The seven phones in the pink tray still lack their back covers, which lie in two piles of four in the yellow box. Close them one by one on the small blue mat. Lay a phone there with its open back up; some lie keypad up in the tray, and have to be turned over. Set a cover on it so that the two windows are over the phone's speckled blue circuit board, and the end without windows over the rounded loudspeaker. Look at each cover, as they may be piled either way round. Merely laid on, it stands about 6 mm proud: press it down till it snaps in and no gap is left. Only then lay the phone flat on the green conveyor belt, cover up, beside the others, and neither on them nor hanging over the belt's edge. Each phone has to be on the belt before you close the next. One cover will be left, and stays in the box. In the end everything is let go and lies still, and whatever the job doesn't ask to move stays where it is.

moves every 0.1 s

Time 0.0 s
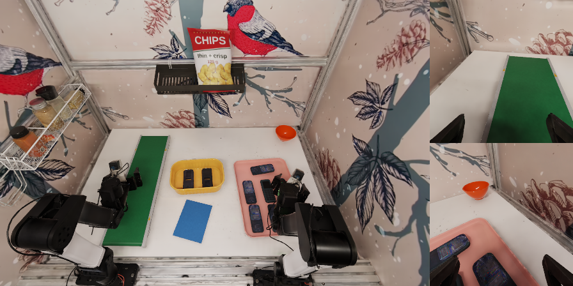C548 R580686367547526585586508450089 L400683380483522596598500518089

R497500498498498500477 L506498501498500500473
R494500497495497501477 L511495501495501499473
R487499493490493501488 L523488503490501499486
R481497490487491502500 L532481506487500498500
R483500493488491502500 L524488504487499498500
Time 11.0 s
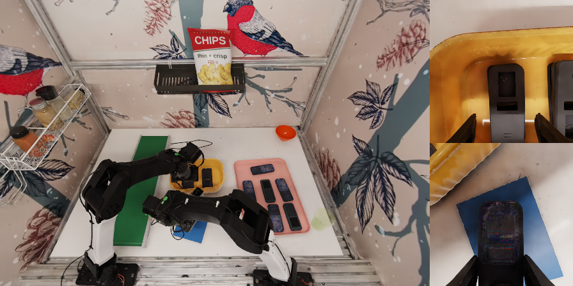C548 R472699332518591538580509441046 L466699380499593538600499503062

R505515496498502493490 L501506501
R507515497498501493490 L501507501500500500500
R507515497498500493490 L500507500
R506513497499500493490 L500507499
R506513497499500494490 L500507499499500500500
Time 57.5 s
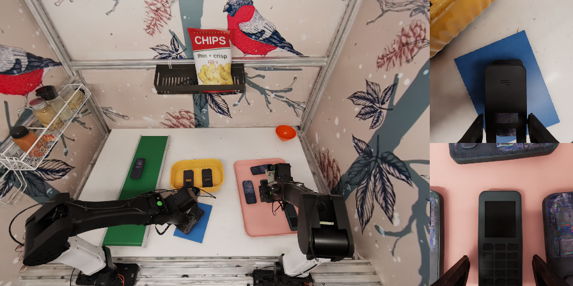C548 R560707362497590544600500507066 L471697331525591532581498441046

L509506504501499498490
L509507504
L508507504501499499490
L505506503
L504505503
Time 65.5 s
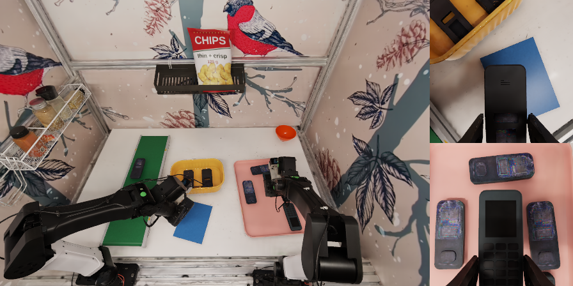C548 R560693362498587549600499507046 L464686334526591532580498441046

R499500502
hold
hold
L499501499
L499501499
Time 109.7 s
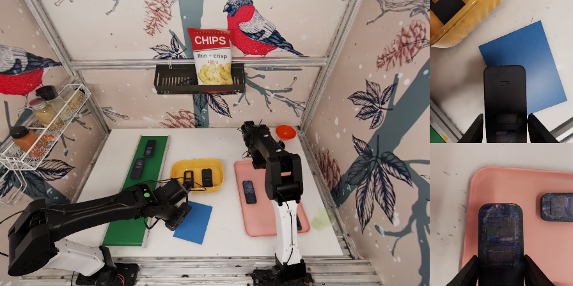C548 R555693393543590512517506402046 L462690330520594527580500441046

R499497504 L511486513506500495490
R499497505 L511486513506500495490
R499497505 L512486514506500494490
R499497505 L511488513506500495490
R499498503 L508491510505500496490
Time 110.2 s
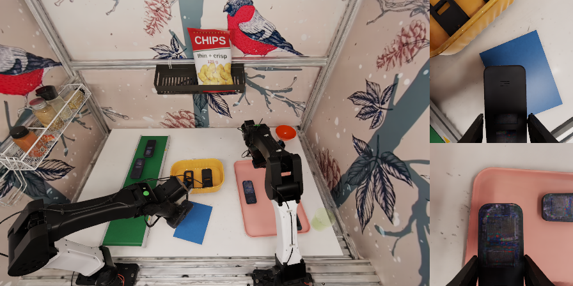C548 R555692394543589514517507402046 L464688332523593529580499440046

L505495506504500498490
L502497504
L500498503
hold
hold
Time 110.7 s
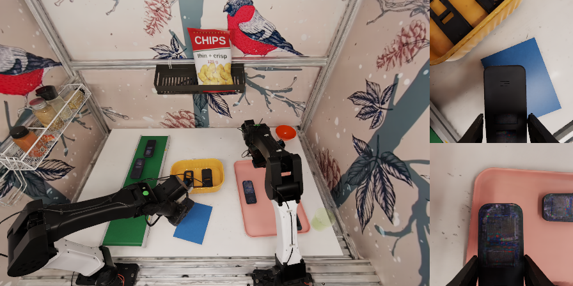C548 R555692394543589514517507402046 L464687334524592532580499440046

hold
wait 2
R496501494500498500490 L495500501500499500490
R492502488500497500490 L489499503499498500490
R485502475500494500490 L479499507499496500490
R478500467500492500490 L470501508498494501490
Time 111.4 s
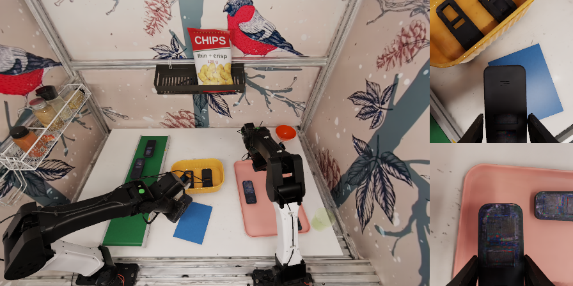C548 R554694389543590512519505402046 L462684337525590535583499444046

R476497472502491500490 L470505503497495502490
R474496474503491501490 L468510499495496503490
R476499473502491500490 L466513498494496504490
R476502466501490500490 L462512500494496503490
R482502475501493500490 L472512496494498503490
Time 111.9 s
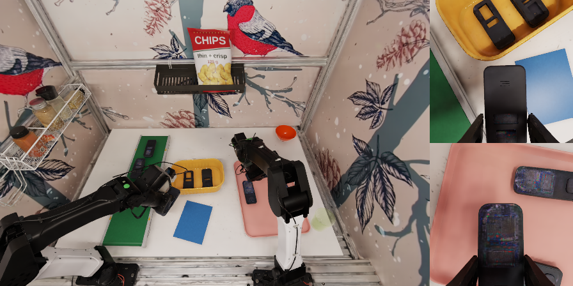C548 R545693376541590518531505405046 L450682343521589540588500452046

R481502475501493500490 L473511497494498502490
R481502473501493500490 L472512500493497502490
R477504464500491499490 L466512503493495502490
R482502472500494500490 L474512499494497502490
R482501473501494500490 L478512500494498501490
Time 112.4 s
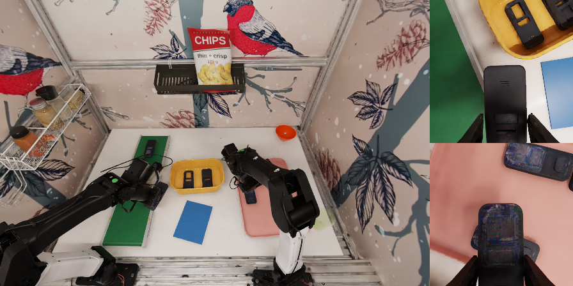C548 R536692365538590522542505409046 L439681348516590541592502460046

R482503471501495500490 L478512504494497500490
R480505461500493499490 L473511510493495500490
R483504471500495499490 L481511506494497500490
R482503473500495499490 L488510510494498500490
R481504472500495499490 L490508517495497498490
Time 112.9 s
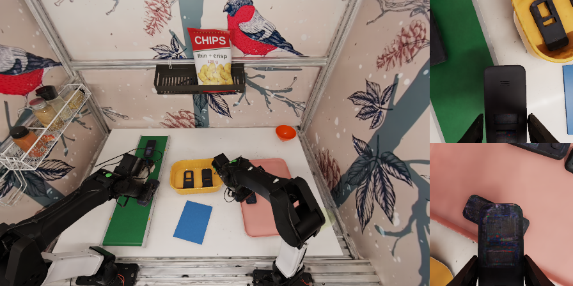C548 R528692354535590526550506414046 L429682353512591540595502467046

R477505464499494499490 L486506525496494498490
R483504471499495499490 L491506518497496498490
R482503474499496499490 L497506521498496497490
R478505474499495498490 L499506526499496497490
R472506470498494498490 L497506534499493497490
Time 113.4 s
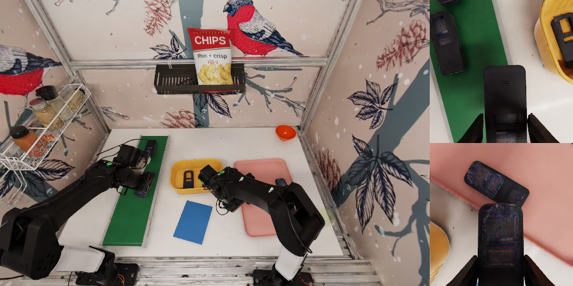C548 R516692345531590531559507420046 L425682363508591541597502476046

R479505475498495498490 L499506526499495497490
R479506481498496498490 L500506526499495497490
R474506484498496498490 L500507528499493497490
R465506484498494498490 L498508535499491497490
R473508486498495497490 L499508526499493497490
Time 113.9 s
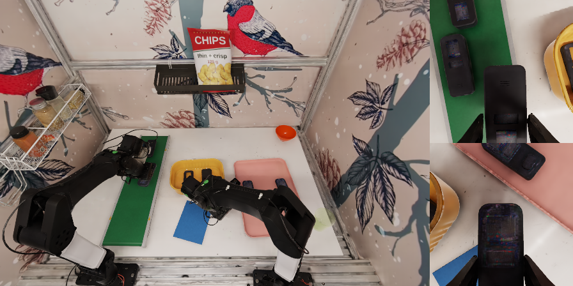C548 R503691339526590535567509426046 L424682375506590543598502482046

R475509487497496497490 L498509526499492497490
R474509487497496496490 L498509527499492497490
R465509487498494497490 L497511535499490498490
R474510487498495497490 L497512526498492498490
R476510487498495496490 L497515520498493499490
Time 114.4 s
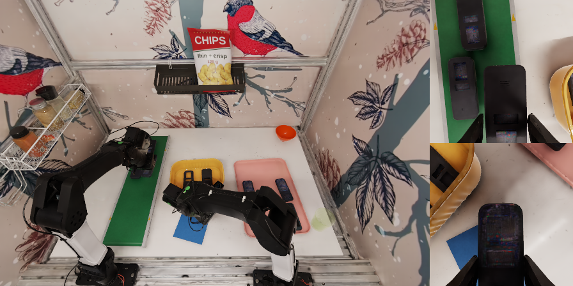C548 R489691336521590537573511433046 L423683387504590544599501489046

R474510488498495496490 L497518516497493499490
R465510489498494496490 L497521519497493499490
R474511488498494496490 L497519515497494499490
R482519489497496494490 L497521510496495499490
R490526491497497493490 L497522505496496499490
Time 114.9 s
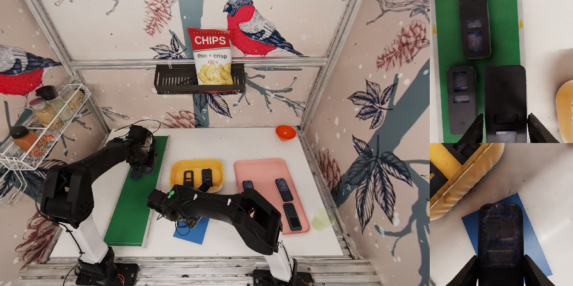C548 R477692333518590539578511438046 L423687392502590543600501494046

R489530492497497493490 L498523505496497499490
R490527491497497493490 L498522503496497499490
R494525494498498495490 L498521502496497499490
R497522496498499496490 L498520501496497499490
R501522497498500495490 L498520501496497499490
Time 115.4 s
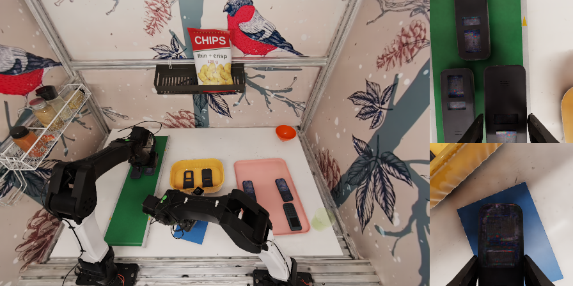C548 R473698332520590538580507440046 L423691393502591542600501495046

R502523496498500495490 L498520500496497499490
R502522496498500495490 L498518499496498499490
R502520496498500496490 L498518499496498499490
R502520496498500495490 L498519498496498499490
R503522496498500495490 L498522498495498500490
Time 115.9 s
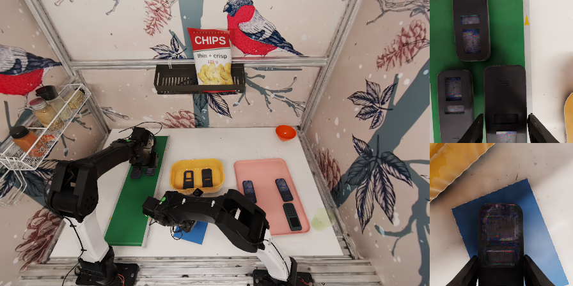C548 R473701332522590537580505440046 L423692394501591541600501495046

R503521496498500495490 L499521497495498500490
R503518496498500496490 L498520496495498500490
R503515496499500496490 L499516496496498499490
R503514496499500496490 L499515496496498499490
R504514496499500496490 L499515496496498499490
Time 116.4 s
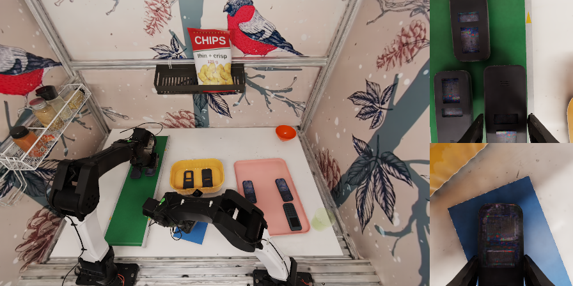C548 R473703332523590537580504440046 L422694394501591540600501495046

R504513496499500496490 L499515496496498499490
R503511496499500497490 L499514496496498499490
R503507497 L499510496497499499490
R503504498 L499506496
R503503499 L500504497
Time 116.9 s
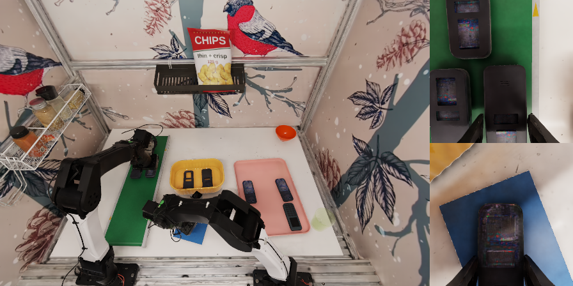C548 R473706331525590536580502440046 L422697394500592538600501497046

R503502499 L501503497
R502501499 L501501498
hold
hold
hold
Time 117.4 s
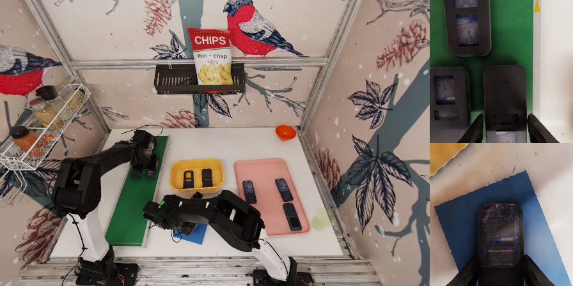C548 R474706331526590536580501440046 L422697393501593537600500497046

hold
R500499500500500500537 L500499500500500500517
R500499500500500500537 L500499500500500500517
R500499500500500500523 L500499500500500500512
R500498500
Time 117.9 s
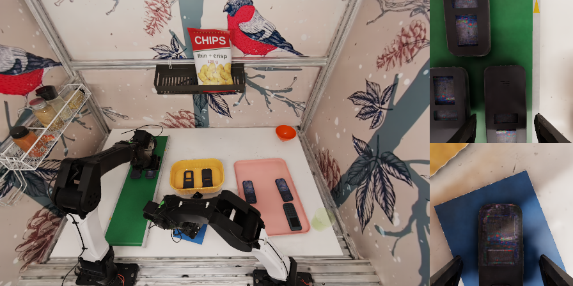C548 R474706331526590535580501440082 L422697393501593538600500497061

R499492501501500501500 L500494500
R497485502501500503500 L500489501502500500500
R495476502502500505500 L500482501504500500500
R494466503503500507500 L501474503506500499500
R502453506503497507500 L506465501506500499500
R509443510503495506500 L511459499505500499500
R523451515503491504500 L519461496503499500500
R536467518502488501500 L526465494
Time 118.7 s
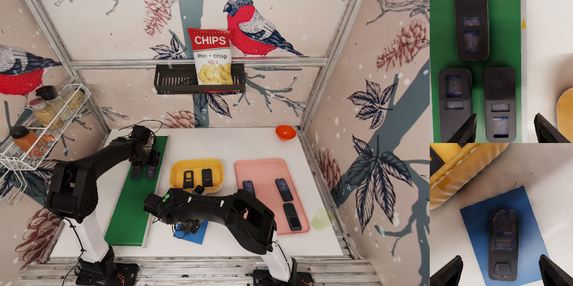C548 R477694332518590538582507443082 L425689394503591541600498497061

R546482521502486498500 L529470490500499501500
R529489518502488499500 L518478491
R522487520503486501500 L518481491500496501500
R522486522504485502500 L522484489500496502500
R532486523504483502500 L529483488500496502500
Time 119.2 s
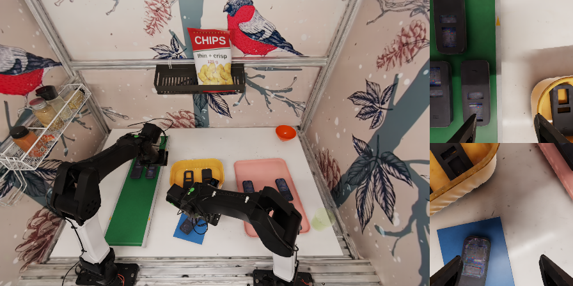C548 R493693338518590539589502454082 L436684390503592539600498497061

R523485521505487503500 L524484492501497502500
R520486521505486503484 L523488492501497502500
R520489522504484503484 L523493490499496502500
R529491523504483502491 L528495489499496503500
R520489520504487503500 L523496492499497503500
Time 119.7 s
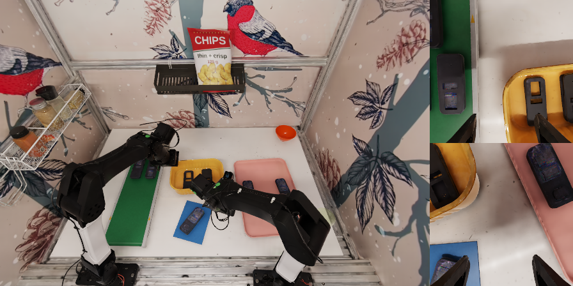C548 R509692344515589542594500465066 L449680386504592540600497498061

R517489520505485503500 L523501491499496503500
R517491522505482504500 L523504491498496503500
R527494524504481503500 L527504491499495503500
R519491521504485503500 L521502493499497503500
R514490522506483504500 L518506493500497503500
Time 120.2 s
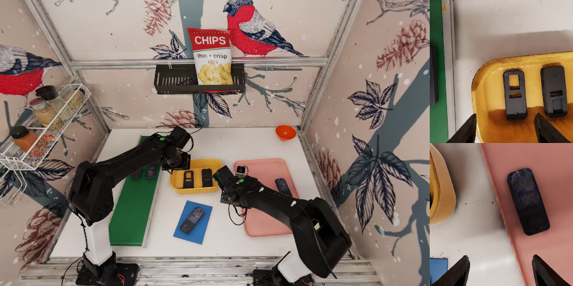C548 R521692350511589544598499478066 L460682383504593537600497499061

R515492523506481504500 L516511494501496503500
R524494525506481504500 L518515495501496502500
R517491524507485504500 L516514496501497502500
R509490523508484504500 L509517498502498502500
R505490521508484504500 L502518501503498502500
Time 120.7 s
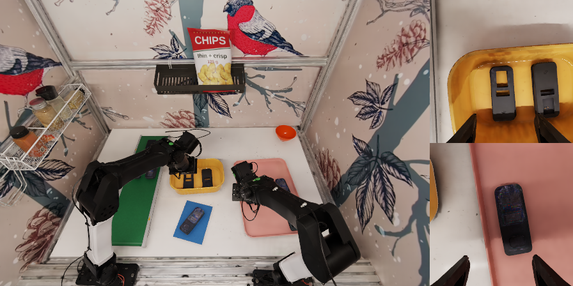C548 R532694355505590544600499491066 L466687380504593537600496501061

R507490520508485504500 L499520501503498502500
R508489519508488503500 L499518502503498502500
R504488518508488504500 L500514503503499502500
R501488517508490504500 L500511503503499502500
R499491515507492504500 L499512502503499502500
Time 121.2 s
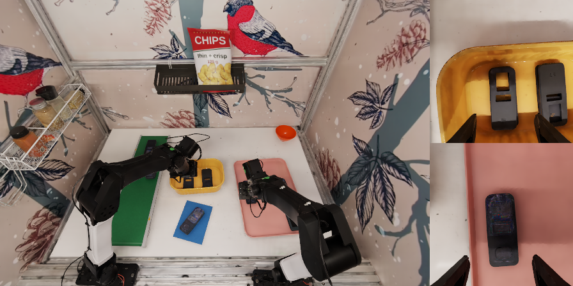C548 R537695359501589545600499500066 L466692381504592539600495502061

R497493513506493503500 L498513502502499502500
R497496512505494503500 L497513501502499503500
R498499511504495503500 L498512502502499503500
R498500511503496503500 L498511501502499503500
R497499510503496503500 L498509500501499503500
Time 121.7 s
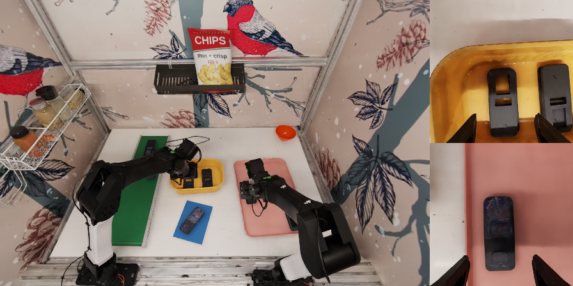C548 R538696360500589545600498504066 L466695381505591540600494502061

R496497509504497503500 L497507500501499503500
R496494510505497503500 L497506500501499503500
R496494510505497503500 L497506500500499504500
R496494509505497503500 L497506499500499504500
R496495508504498503500 L497504499500499503500
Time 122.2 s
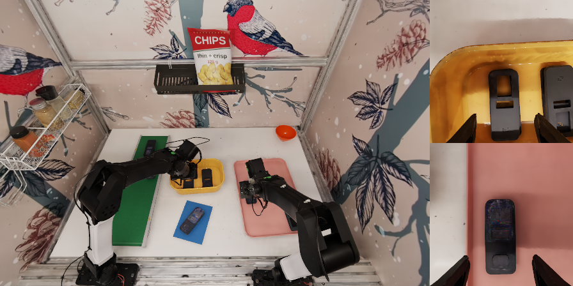C548 R538696361498588547600500506066 L465696381503591541600495503061

R497496505503499502500 L498502499
R498497503
R499498501
R500499500
hold
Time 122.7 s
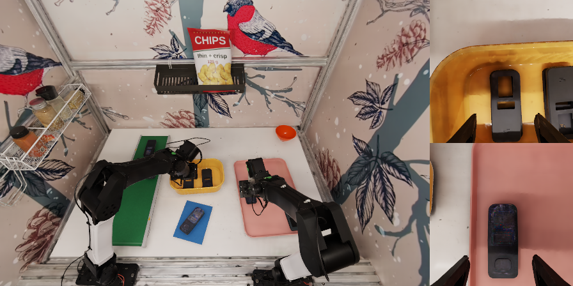C548 R537696362496587548600501507066 L465696381502591541600496503061

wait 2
L502507497499500501500
L503513496498500502500
L503513496
L502513498498500501500
L501511500498499501500
L501507501
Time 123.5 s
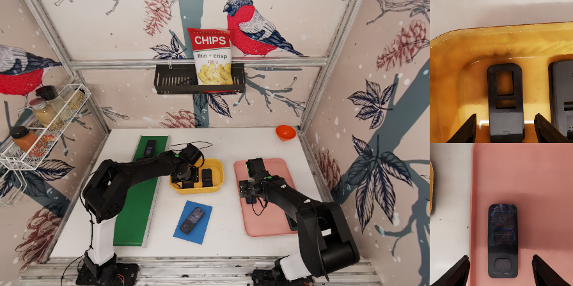C548 R537696362496587548600501507066 L466701379500592538600499503061

L501508502
L502506503
L502505503500500500500
L502508503
L502509503
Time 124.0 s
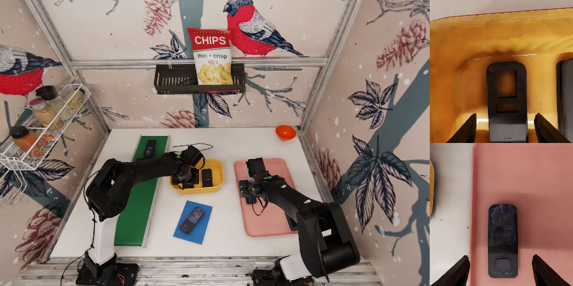C548 R537695362496587549600501507066 L466704379498593536600500503061

L502507503500500500500
L502504503
L502502503
L502500503
L502499503
L502499503
L502499503
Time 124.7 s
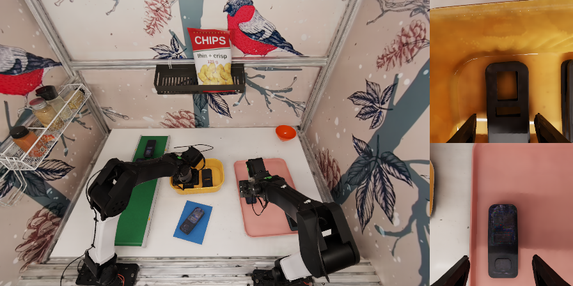C548 R537695362496587549600501507066 L466706379498593536600501503061

L502499503
L502499502
L501499502
L501498502
L501498502
L501498502
L501498502
L501499501
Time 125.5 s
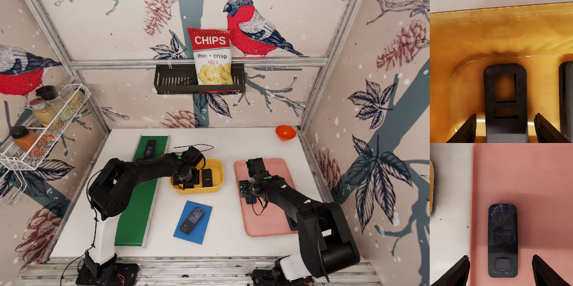C548 R537695362496587548600501507066 L466706380498593536600500503061

hold
hold
hold
R500501501 L500500500500500500475
R500503502 L500500500500500500475
R500504502 L500500500500500500487
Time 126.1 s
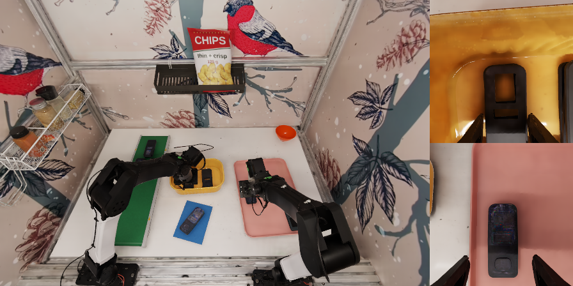C548 R537695362496587548600501507066 L466706380498593537600500503046

R500506503 L500500500500500500492
R500507504 L501494501501500499492
R501508505 L501488502503500498492
R501510506 L502480503504500497490
R501513506 L503473504505500496490
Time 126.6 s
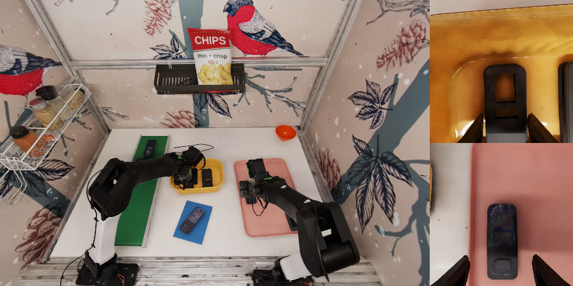C548 R537696362496587549600501506066 L466706380498593537600500503046

R500515506498500499500 L502459503504500497490
R500516506 L500445502503500498490
R500512506 L500450501
R500509507 L497450492501502500490
R500509507 L493454482498504502490
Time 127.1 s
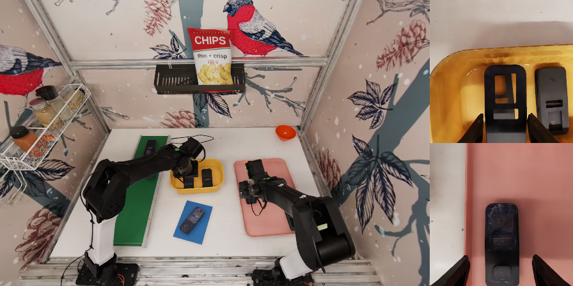C548 R537700363496588547600501506066 L467693381500592539600498503046

R501511506 L492453479497505503490
R501511505 L496460468498510502490
R501511503 L499471457499515501490
R500510503499499500500 L500482452499517501490
R500510503 L500492449498519501490
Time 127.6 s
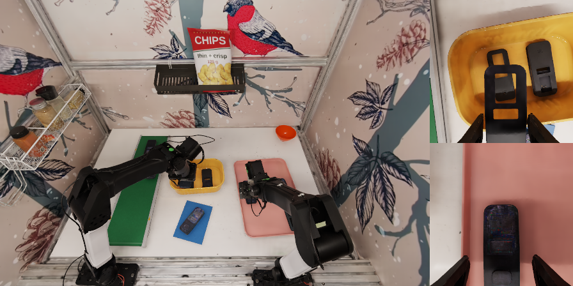C548 R538701363497588548600501506066 L467682369502593538600501490046

R500510503498499499500 L502496451499519500490
R500510503 L503496455499518499490
R500510503 L506494456500519497490
R500509503 L508493456501520496490
R500509504499499499500 L506495457500519496490
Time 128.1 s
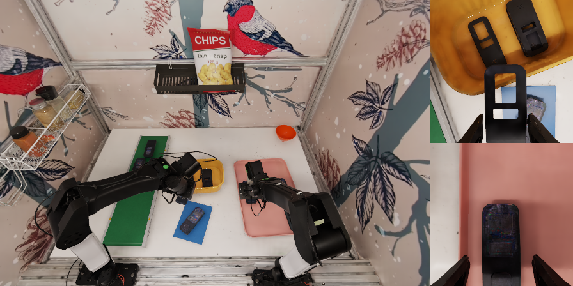C548 R538703363497588547600501506066 L468683351509593535595503468046

R500510503 L506501457500519497490
R500510502 L506507458500518497490
R500509503498499499500 L505512458500518497490
R500509503 L504515467499515496490
R500509503 L504515479500511495490
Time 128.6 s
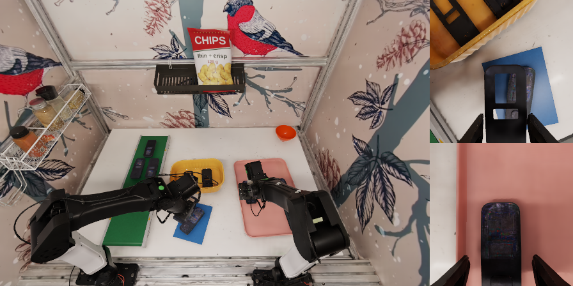C548 R538704363497589545600500506066 L469689336515594531586503449046

R500508503 L505514486500508495490
R500507504 L505512489501507495490
R500507504 L506508490501506495490
R500507503 L505505491500506495490
R500507503 L504503493500505496490
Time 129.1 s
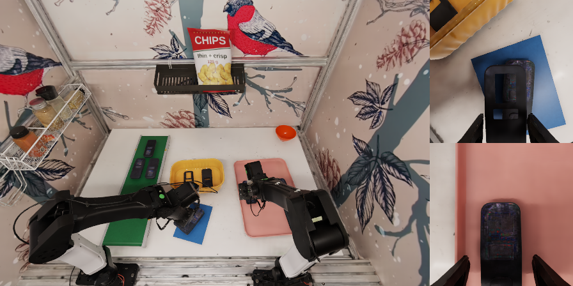C548 R538705363497589545600500506066 L469695333517594531583503445046

R500507503 L503503493500504496490
R500507502 L502504492500504497490
R500504502499500500500 L502506491499504497490
R500502502 L502505492499504497490
L501503493499504497490
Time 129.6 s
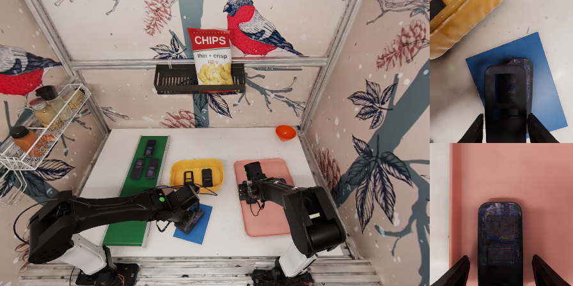C548 R538707364498590544600500506066 L469697332519593531582502443046

L501502493499503497490
R499499502 L501500493499503498490
R499499502 L501499494499503498490
R499499502 L501499494499503498490
R499499502 L500499495499503498490
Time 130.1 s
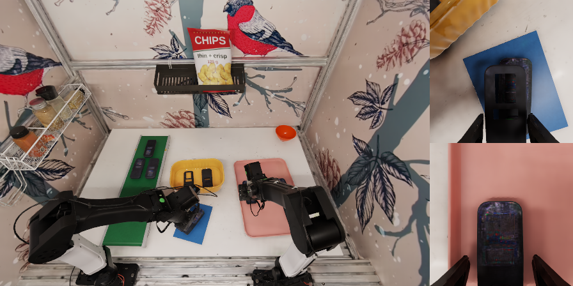C548 R538707364498590543600500506066 L469698332519593531582502442046

R499498502 L500499495499502498490
R499498502 L500498496
R499498502 L501498498
R499498502
R500498502
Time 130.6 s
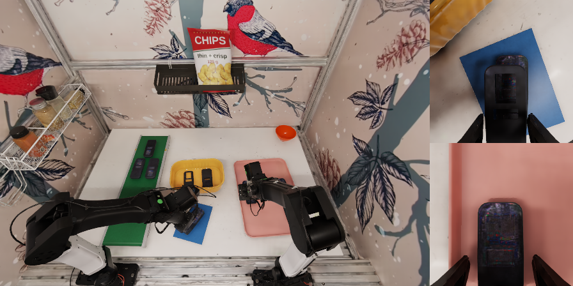C548 R538707364497590544600500506066 L470697331522593530581500441046

hold
hold
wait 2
L503501501501500499490
L506502502
L509503503501500498490
